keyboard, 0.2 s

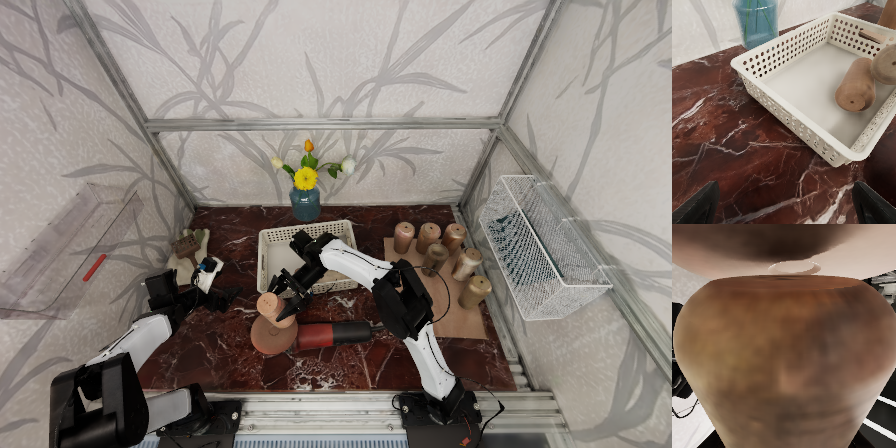R -167 676 292, -71 19 -68, 69 -3 -73, 59. L -333 751 408, 52 48 71, 80 -1 -59, 95. Camera 878, -1 76 65, 100 1 0

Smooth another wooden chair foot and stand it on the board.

R> x40 L> x1
